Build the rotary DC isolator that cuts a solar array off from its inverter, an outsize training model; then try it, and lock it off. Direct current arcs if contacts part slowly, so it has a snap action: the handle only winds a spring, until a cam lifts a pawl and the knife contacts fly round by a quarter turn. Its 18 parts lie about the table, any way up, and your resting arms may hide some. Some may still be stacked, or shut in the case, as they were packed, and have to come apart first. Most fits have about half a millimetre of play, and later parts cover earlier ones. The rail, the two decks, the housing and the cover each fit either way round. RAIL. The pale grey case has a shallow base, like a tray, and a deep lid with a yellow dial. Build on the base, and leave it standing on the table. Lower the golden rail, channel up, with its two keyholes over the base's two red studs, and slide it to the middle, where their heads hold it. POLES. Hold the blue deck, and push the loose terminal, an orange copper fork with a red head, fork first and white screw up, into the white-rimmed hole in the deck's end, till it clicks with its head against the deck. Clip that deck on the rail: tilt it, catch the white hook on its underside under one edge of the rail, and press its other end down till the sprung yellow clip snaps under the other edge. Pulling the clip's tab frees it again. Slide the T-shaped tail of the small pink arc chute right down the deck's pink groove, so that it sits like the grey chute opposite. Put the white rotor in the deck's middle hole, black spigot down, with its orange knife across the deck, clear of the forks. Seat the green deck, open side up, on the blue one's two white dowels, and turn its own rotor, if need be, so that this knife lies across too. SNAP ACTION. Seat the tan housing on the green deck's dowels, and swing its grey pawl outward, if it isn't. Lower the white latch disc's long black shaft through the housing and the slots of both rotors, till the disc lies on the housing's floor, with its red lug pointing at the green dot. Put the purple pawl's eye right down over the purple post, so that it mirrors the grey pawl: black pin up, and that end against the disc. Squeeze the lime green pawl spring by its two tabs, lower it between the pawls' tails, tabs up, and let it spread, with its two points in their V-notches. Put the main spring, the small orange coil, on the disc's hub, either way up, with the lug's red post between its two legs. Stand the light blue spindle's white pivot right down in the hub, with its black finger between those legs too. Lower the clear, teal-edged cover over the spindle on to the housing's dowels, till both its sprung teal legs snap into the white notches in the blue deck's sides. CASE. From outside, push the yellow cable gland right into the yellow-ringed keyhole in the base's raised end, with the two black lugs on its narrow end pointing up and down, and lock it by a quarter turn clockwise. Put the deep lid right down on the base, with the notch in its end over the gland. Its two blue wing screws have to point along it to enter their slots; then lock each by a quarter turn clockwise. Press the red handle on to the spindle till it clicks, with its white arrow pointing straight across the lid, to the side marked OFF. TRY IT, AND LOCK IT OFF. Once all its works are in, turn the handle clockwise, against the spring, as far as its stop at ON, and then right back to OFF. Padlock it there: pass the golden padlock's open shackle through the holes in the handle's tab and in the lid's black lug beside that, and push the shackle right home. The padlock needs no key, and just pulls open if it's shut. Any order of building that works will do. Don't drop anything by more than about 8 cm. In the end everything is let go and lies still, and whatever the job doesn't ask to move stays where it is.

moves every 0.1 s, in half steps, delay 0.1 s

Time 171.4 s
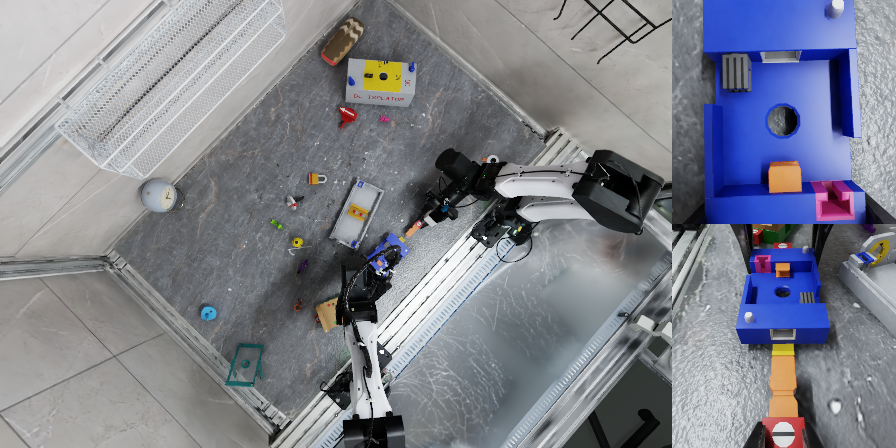C585 R560726268438550439430500571021 L528729238536587534570500428072

L503496503501502499460
L501498501
L501498501
L501496501
L504498502
L504496502
L503498500
hold
R493500498500502503490
R487500495 L503498500
